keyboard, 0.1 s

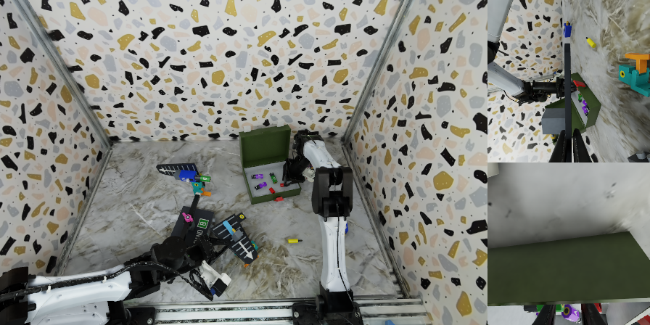R 176 845 603, -31 95 1, 5 3 -100, 25. L -51 713 284, 81 33 48, -34 94 -7, 5. Camera 884, 0 77 64, 100 0 0

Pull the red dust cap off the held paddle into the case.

R> d4 r11 s2 z2 L> a1 w1 k4 q2 l1 x5
